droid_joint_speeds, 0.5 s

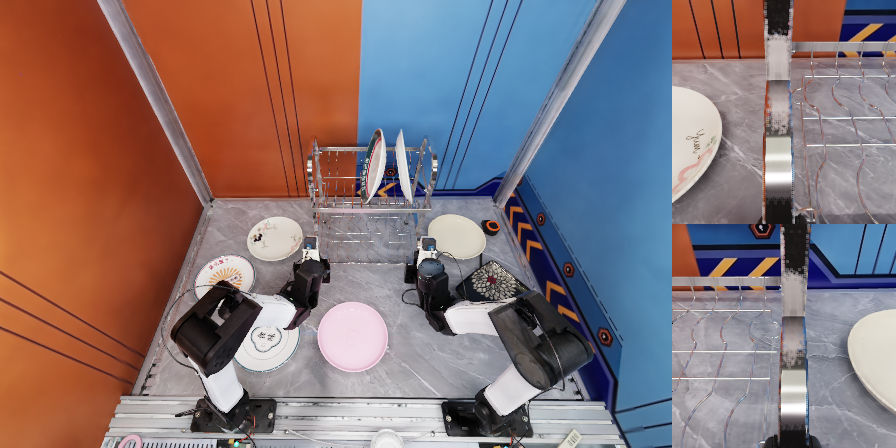R joints 26 95 31 44 27 9, 403 -189 122, 96 -4 -29, -4 -100 1, 12. L joints -35 101 38 41 -30 -13, 408 122 116, 95 -4 -31, -4 -100 1, 12. Camera -114 35 889, 64 3 -77, 1 -100 -2

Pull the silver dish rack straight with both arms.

[-0.02, 0.00, -0.01, 0.01, -0.03, -0.01, 1.00, -0.03, -0.01, -0.03, 0.02, -0.05, -0.01, 1.00]
